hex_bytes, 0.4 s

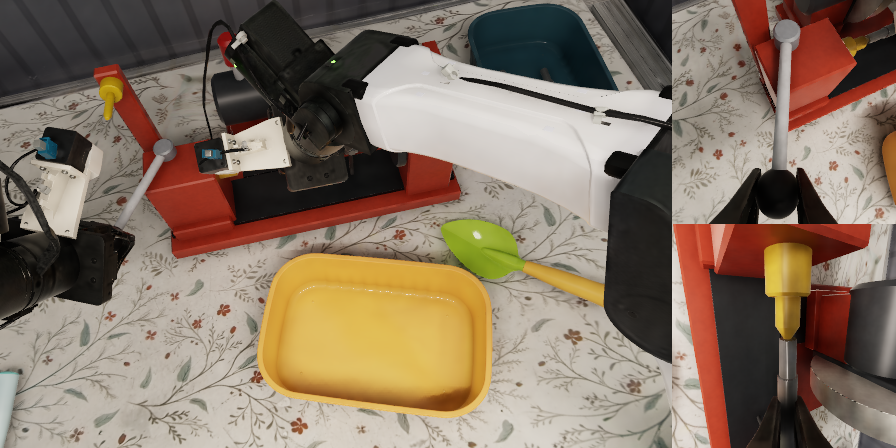R -88 514 377, -30 85 43, -16 -49 86, 12. L -273 478 247, 14 77 62, 98 0 -22, 28. Camera 625, -7 88 47, 100 8 0

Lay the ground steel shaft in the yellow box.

8197F681480B8187FCFFF8366578345AE80AAA8C53
